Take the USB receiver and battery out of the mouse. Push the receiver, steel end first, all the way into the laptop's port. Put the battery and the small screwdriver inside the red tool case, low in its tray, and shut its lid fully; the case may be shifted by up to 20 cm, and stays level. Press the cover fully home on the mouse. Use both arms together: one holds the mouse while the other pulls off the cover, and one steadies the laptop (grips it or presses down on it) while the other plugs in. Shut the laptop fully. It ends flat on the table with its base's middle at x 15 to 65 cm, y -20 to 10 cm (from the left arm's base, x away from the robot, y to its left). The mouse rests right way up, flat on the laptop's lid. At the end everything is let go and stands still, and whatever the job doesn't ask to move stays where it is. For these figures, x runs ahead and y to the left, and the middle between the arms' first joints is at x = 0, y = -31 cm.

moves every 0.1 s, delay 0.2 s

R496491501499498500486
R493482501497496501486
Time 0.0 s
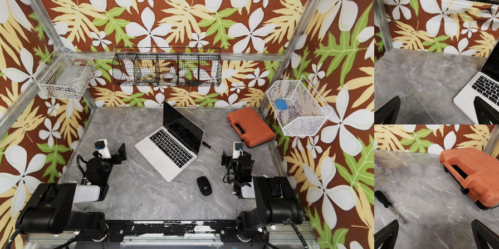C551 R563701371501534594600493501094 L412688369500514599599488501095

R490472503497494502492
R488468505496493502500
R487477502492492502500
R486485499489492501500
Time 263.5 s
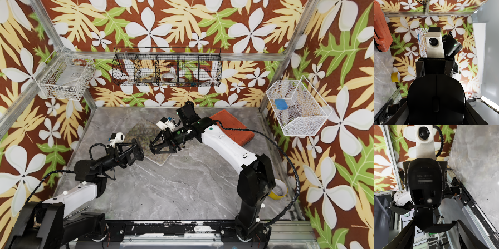C551 R468652341411532466528595515052 L455651342589477538480403488056

R489502495497498504500
R489504495497498503500
R489503496498498503500
R492503497499498502500
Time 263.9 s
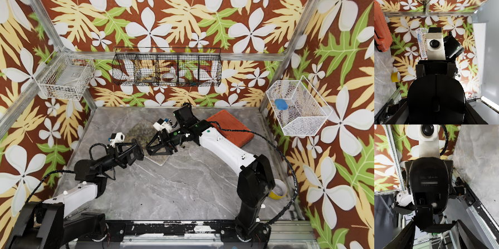C551 R465651339411529465526596513052 L455651342589477538480403488056

R494504498
R496505500
R497506501
R497505501
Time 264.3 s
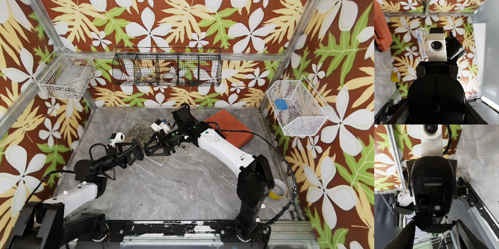C551 R463650338411528464525596513052 L455651342589477538480403488056

R497506501
R497506500
R498506500
R498506499
R499505500
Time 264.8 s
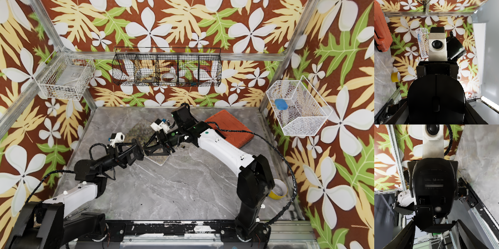C551 R463650338411527464524596514052 L455651342589477538480403488056

R499505500
R499505501
R500503501
hold
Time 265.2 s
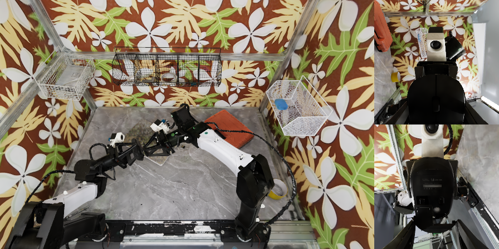C551 R462651338411526463523596513052 L455651342589477538480403488056

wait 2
R498499498
R496498495500500501500
R496498495
R495497495
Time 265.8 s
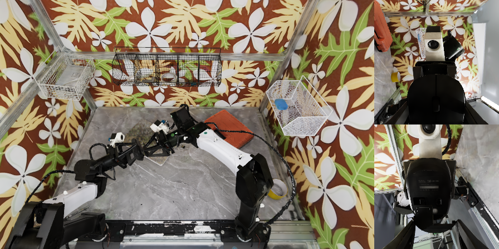C551 R462652338411526463524596512052 L455651342589477538480403488056

R495493495501500503500
R495492496501501503500
R497493497
R499490499502501502500
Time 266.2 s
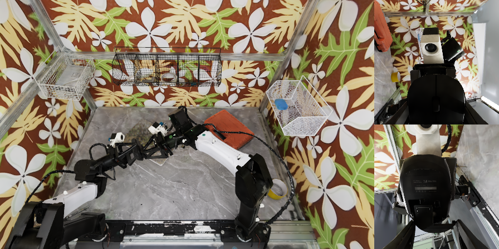C551 R460653336411526461524597510052 L455651342589477538480403488056

R500488498503500502500
R500488498504500503500
R500488498504500503500
R500488498504500503500
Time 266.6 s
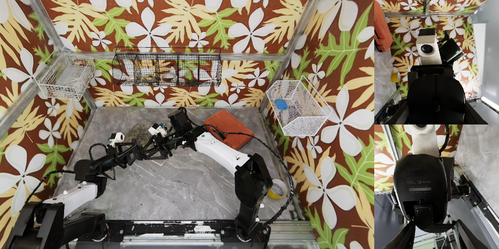C551 R460654336411525461524597508052 L454651343589477539480403488056

R500489498504500502500
R500491498503500502500
R500494500
R500498502
R500500503
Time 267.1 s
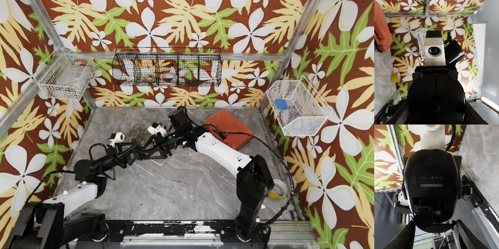C551 R460651335411524461521597511052 L454651343589477539480403488056

R500500503
R500501502
R500502502
R501503502
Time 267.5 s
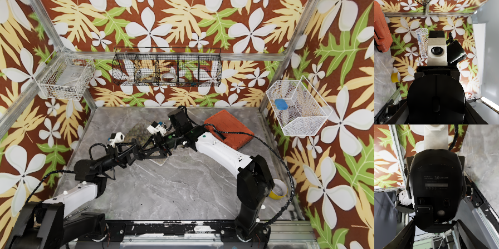C551 R460651335411524461521597512052 L454651343589477539480403488056

R501502502
R501502501
R500502501
R500502501
R500502501
R500502500
R500502500
R500502500
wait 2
R499503500
R499503501
R498503501
R497504501
R496504501
R496504501
R496504501
R496504501
R496504500
R496504500
R496504500
R497503500
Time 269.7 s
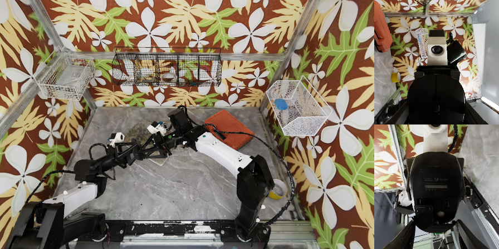C551 R459651335411524462521597512052 L454651343589477539480403488056

R498502500
hold
hold
hold
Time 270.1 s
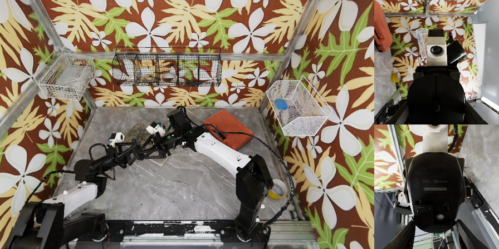C551 R459651335411524462521597512052 L454651343589477539480403488056

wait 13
R499502500
R498502499
R498502499
R498502499
R497502499
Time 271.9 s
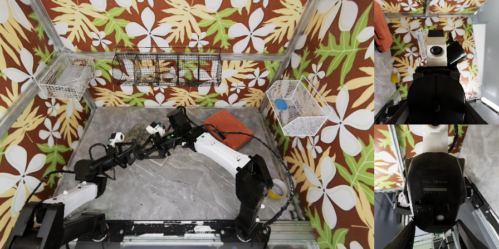C551 R458651335411524462521597512052 L454651343589477539480403488056

R498502499
hold
hold
hold
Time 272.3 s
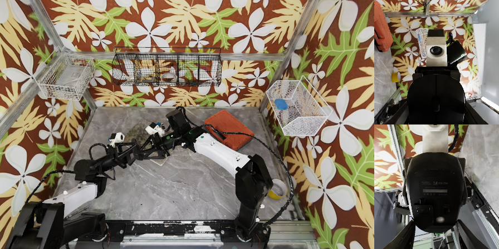C551 R458652335411524461521597512052 L454651343589477539480403488056

hold
R498501499
R498501499
R497501498
R496502498
R497502497
R497502498
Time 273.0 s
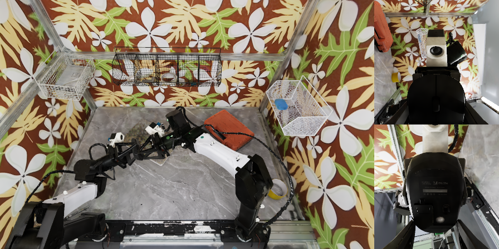C551 R458652335411524462521597512052 L454651343589477539480403488056

R497501497
R497501497
R497501497
R497501497
